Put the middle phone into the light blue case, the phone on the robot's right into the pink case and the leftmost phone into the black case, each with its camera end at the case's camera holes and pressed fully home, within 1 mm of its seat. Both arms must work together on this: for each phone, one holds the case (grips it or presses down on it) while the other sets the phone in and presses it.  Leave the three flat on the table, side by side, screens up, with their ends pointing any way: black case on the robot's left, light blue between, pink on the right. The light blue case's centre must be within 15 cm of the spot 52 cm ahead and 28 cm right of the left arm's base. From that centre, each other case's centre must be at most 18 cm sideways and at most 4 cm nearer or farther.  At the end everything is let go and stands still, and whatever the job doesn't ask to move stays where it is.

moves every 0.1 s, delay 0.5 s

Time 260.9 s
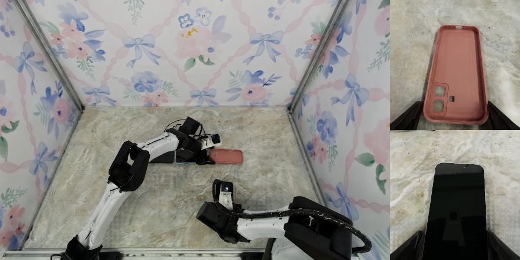C552 R531720327504573569600499496073 L525720385575566502503500400074

R512516488490497492490 L499511495
R512509488490497493490 L500507495499501501490
R512503488490496493490 L500502496
R511485488491496495490 L501499495
R510469490493497498490 L501496496500501500504
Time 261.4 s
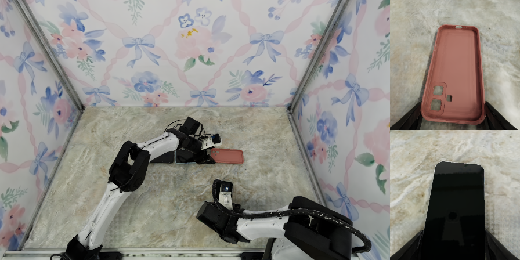C552 R531720327504573569600499496073 L525720385576565502503500400074

R507452497497495501490 L501496496
R502440505500492504490 L501496496500501500490
R510452516500479503490 L501497496
R517468523499466500490 L501496496
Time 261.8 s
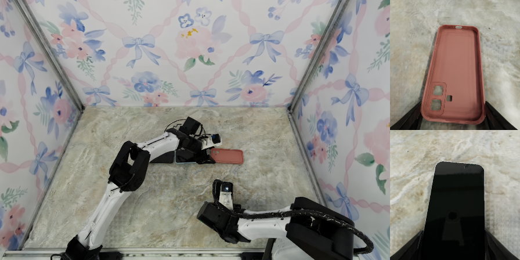C552 R533720325505575566600496497073 L525720385576565502503500400074

R520485527499454497490 L501496496500501500504
R510495527500442497490 L501496496
R498494530503433500490 L501496496500501500490
R493489535506428505490 L501497496
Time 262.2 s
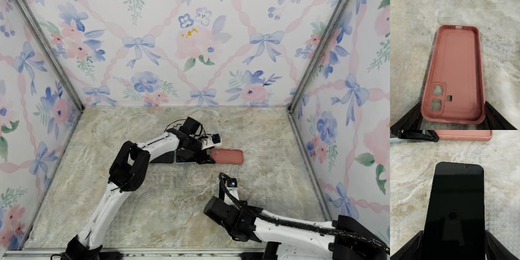C552 R536704326498575566600502502073 L525720385576565502503500400074

R492479542511426509490 L501497496
R493467551517425513490 L501497496500501500504
R498465551519426514490 L501497496
R503470546518428514490 L501497496500501500490
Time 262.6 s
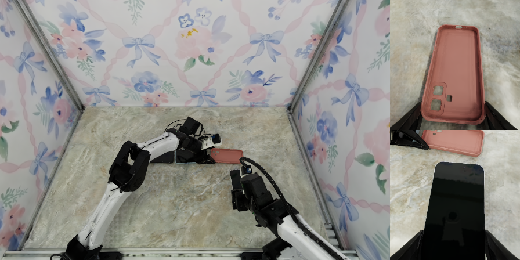C552 R552706334485582555596499527073 L525720385576565502503500400074

R504480535514433514490 L501497496
R503486526511439514490 L501497496
R496494514509450514490 L501497496500500500504
R488499504506462514490 L501497496
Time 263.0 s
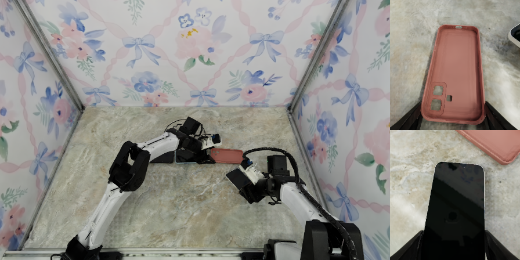C552 R556708345458585533569506572073 L525720385576565502503500400074

R482497493504476514490 L501497497500500500490
R482495493502487513490 L500497499
R483489496503493512490 L500497500
R483486498502497512490 L500497500500500500504
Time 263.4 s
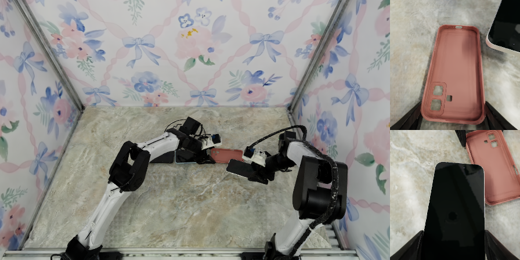C552 R562709360444582509519503598073 L525720384576565502503500400074

R485486498501499512490 L500497501
R485486498500500512490 L500497501500500500490
R485487498500500512490 L500497501
R486487498500500512490 L500497501
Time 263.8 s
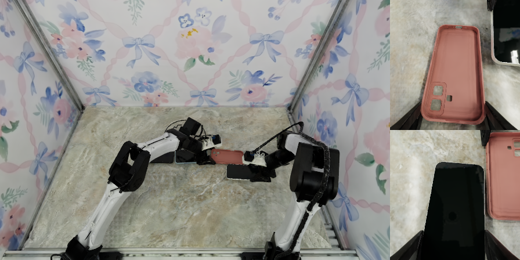C552 R562713359441581499500501600073 L525720384576566502502500400074

R486486498500500512490 L500497501500500500504
R486487498500500512490 L500497501
R486487498499500512490 L500497500500500500490
R486487498499500512490 L500497501
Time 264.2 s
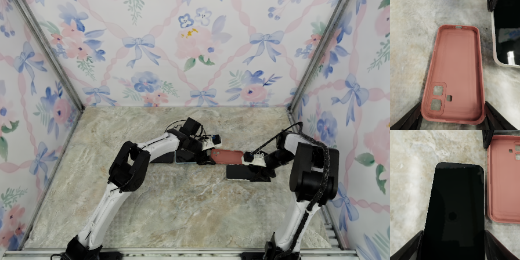C552 R561713359441581499499501600073 L525720384576566502502500400074

R486487498499500512490 L500497501
R486486498499500512490 L500497501500500500504
R486486498499501512490 L500497501
R486486498499501512490 L500497501500500500490
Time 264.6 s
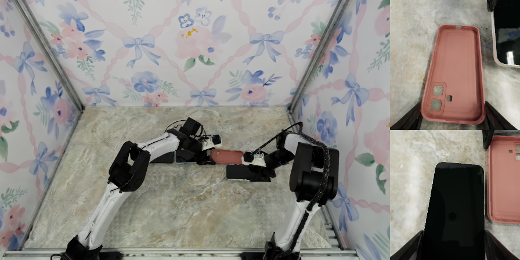C552 R561713359441581499498500600073 L525720383575566502502500400074

R486486498499501512490 L500497501
R486486498499501512490 L500497501
R486486498499501512490 L500497501500500500504
R486486498499501512490 L500497501
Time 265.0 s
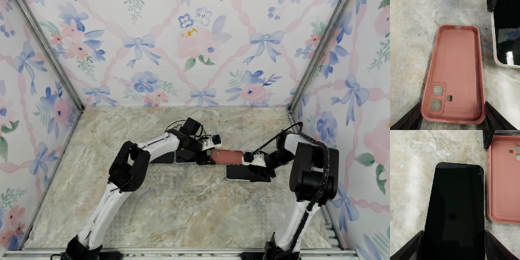C552 R561713359441581498498500600073 L525720383575566502502500400074

R487487499499501511490 L500497501500500500490
R489489500500500509490 L500497501
R492491502501500507490 L500497501
R494493503501501505490 L500497502500499499504
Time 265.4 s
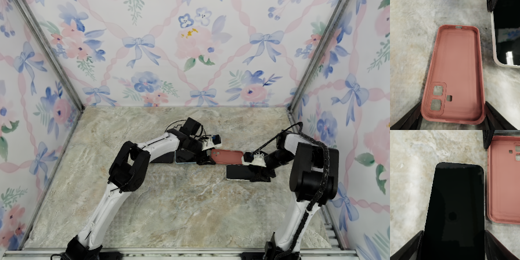C552 R561713358440580498498501600073 L525720383575566501502500400074

R495493504501501505490 L500497502
R495494504501501505490 L500497502500499499490
R495494504501501505490 L500497502
R494494511503501504490 L500500501500500500490
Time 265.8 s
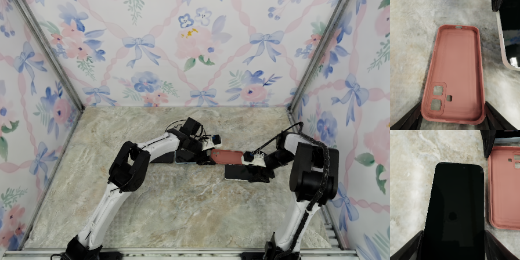C552 R559711357437577497498502600073 L525720383575566501502500400074

R493494518504500504490 L500502500500500500504
R491495534507500504490
R488496547509500505490 L500502500500500500490
R487497555510500505490 L500502500500500500517
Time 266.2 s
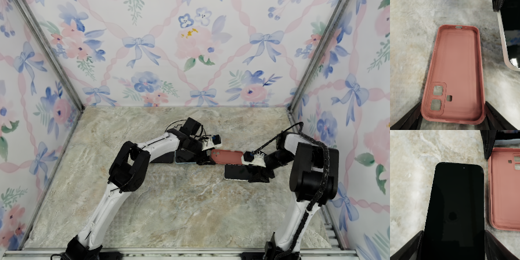C552 R559711357436577497498502600073 L525720383575566501502500400074

R486497558511501505490 L500502500500500500517
R483499548507501506490 L500502501500500500512
R479501537504502506490 L499502503
R479502523500502506490 L499502503
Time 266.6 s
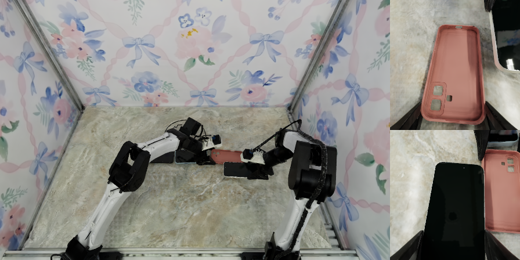C552 R558711364436577498496499600073 L525720383575566501502500400074

R481502514499503505490 L499501503
R487497511500503505490 L499502503
R492494511501503505490 L499502503
R495493511502503505490 L499502503
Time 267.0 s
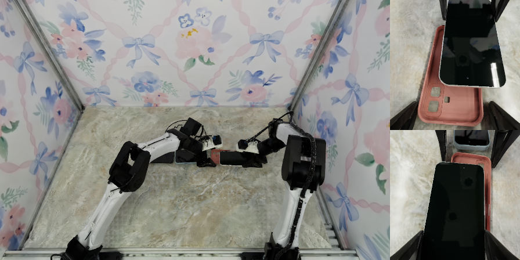C552 R554714378435576502494492599073 L526720382575566500501499400090

R495493510502502505490 L499502503
R495493509502502505490 L499501503
R495493509502502505490 L499502503
R495493508502502505490 L499502503
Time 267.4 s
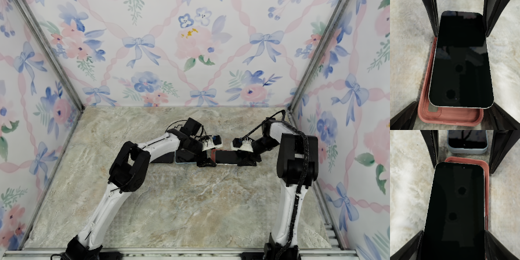C552 R550716379435576500494495600073 L526720382575566500501499400090

R495493508502502505490 L499502503
R495493508502502505490 L499501503
R495493508502502505490 L499501503
R495493508502502505490 L499501503
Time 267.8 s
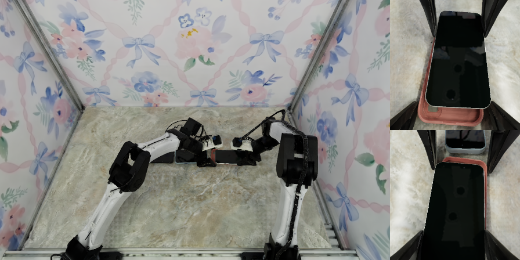C552 R550716379435576500494495600073 L526720382575566500501499400090

R496494507502502504490 L499501503
R497495506502501502490 L499501503
R499498504 L499502503
R499498503 L499501503
R499499502 L500501502
R499499502 L500501502
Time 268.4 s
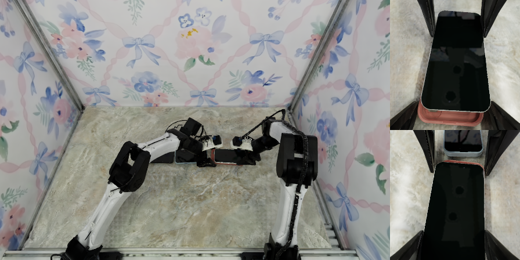C552 R549715380433574501496495600073 L526720382575566500501499400090

R499499502 L500501502
R499499502 L500501503
R499499502 L500501503
R499499502 L500501502
L500502502
L500501502
L500501502
L500501502
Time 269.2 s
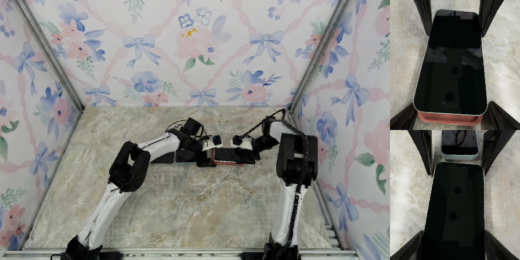C552 R549715381432574502496494600073 L526720382575566500501499400090

R497500500 L500502502
R494500500499500501490 L500501502
R492501499498500501490 L501501502
R492502498497500501490 L501501502
R495504498497501500490 L501502502500499500477
R498506499497501500490 L500501502500499500477
R500508499497501500490 L500501502500499500488
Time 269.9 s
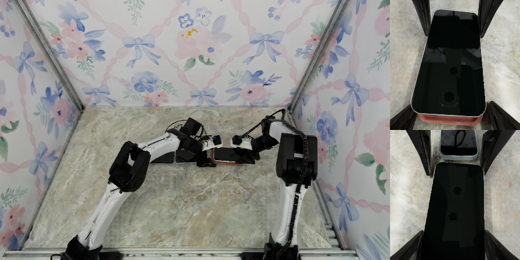C552 R548715381432574502496494600073 L526720382575566500501499400090

R501510499497500500490 L500502502500500500493
R502509500 L501502501500500500493
R501505500 L501502501500500500493
R502503499499500499521 L501502501
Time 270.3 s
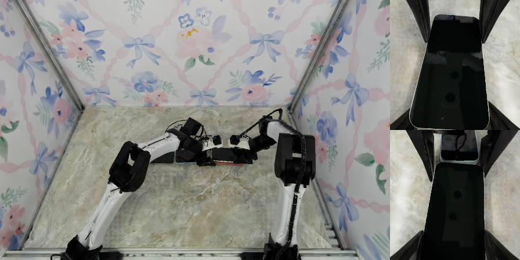C552 R546715381432573500496496600073 L526720383575566500501499400074

R502502499500500499521 L501502501
R502502499499500499516 L501502501
R503503498 L501502501
R503504498 L501502501
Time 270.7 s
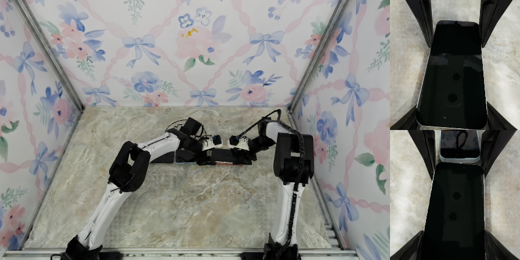C552 R546717381431573499496498600073 L526720383575566501502499400074

R504505497 L501502501
R504506496498500497500 L501502501
R504506496498500497500 L501502501
R504502496499500497500 L501502501
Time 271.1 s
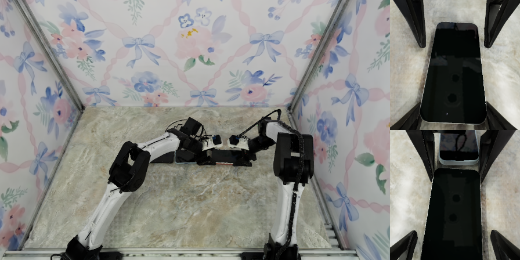C552 R545716382430572500497497600093 L526720383575566501502499400074

R504498496500500497500
R504491496502500497500
R504484496504500497500
R504481496504500497500
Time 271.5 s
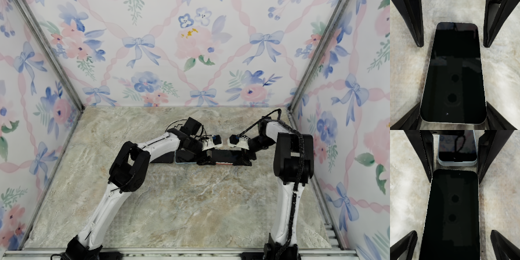C552 R545716382430571500497497600093 L526720383575567500502499400074

R504481496504500497500
R504487495503500497500
R504494494501500497500
R500497493498500499460
R496498494497499501460
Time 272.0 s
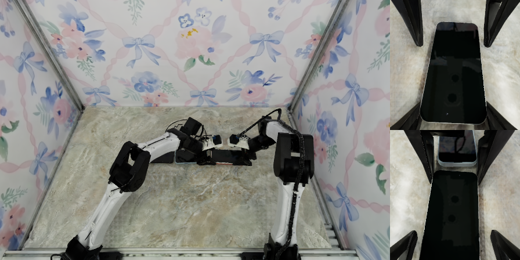C552 R545713382430572502497494600093 L526720383575566500501499400074

R489500494493498505460
R484503496491497508460
R486512496491497507460
R491522491491498505474
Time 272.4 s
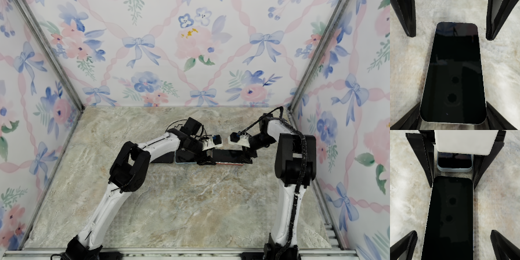C552 R545711383430571503497492600075 L526720383575566500501499400074

R497522489493498502492
R500519491496499500500
R501514492497499499500
R502513493498499498500
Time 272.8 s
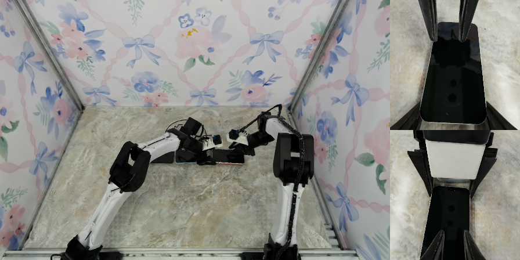C552 R541710384425566500495495600009 L526720383575566501501499400074

R504518491497498497500
R505523490496498495500
R507531488495498494500
R508536487495498492500
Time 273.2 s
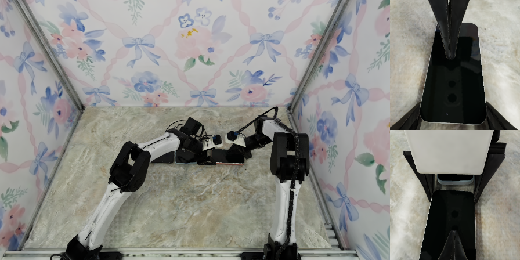C552 R539713383422563497495499600000 L526720383575566501501499400074

R510540486495498490500
R512543485494497489500
R513546484494497488500
R514547483493497487500
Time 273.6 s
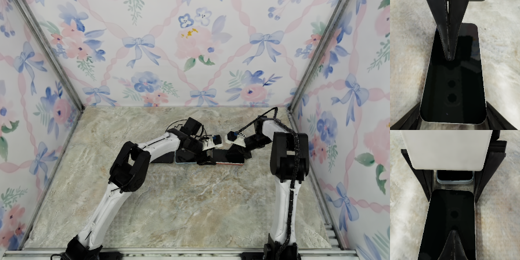C552 R539715383422563497495499600000 L526720383575566501501499400074

R513544483494497487500
R513544482493497487500
R513544482493497487500
R513544482493497487500
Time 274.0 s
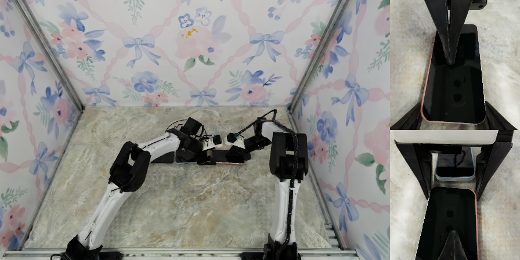C552 R539717383422562497495500600000 L526720383575566501501499400074

R512538483493497487500
R512533484494497488500
R509516486495497491500
R506498489497498493500
R508481491498498494530
R511464493498498494530
R517456495500498492540
R523455495501498490540
R524467491500499490540
R523479489499499490536
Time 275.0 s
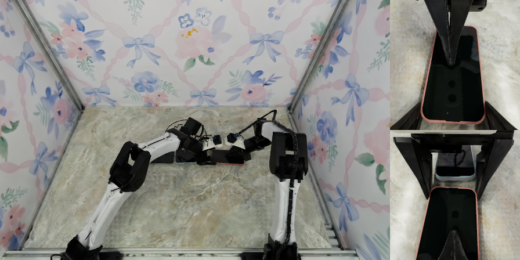C552 R539717382422562495495502600010 L526720383575566501501499400074

R519491488498499491521
R516495490499498492508
R513496492500498493500
R513496493501499493500
